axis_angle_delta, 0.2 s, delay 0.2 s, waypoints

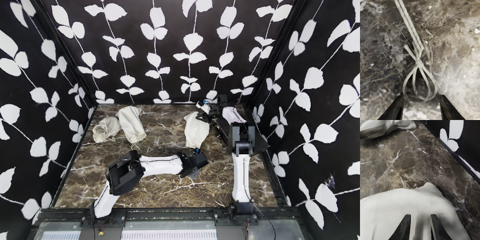R 554 -171 90, 30 77 -56, 92 -38 -3, 25. L 224 -108 18, 32 -16 -93, -47 -89 -1, 49. Camera -120 -39 877, 63 -1 -77, -1 -100 1

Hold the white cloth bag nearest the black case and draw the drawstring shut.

right position: -1.0 -2.5 6.4; rotation: -0.73 -0.25 -0.63 1.8; gripper: 2.4
left position: 1.0 -1.0 6.7; rotation: -0.40 -0.80 0.44 6.1; gripper: 5.0
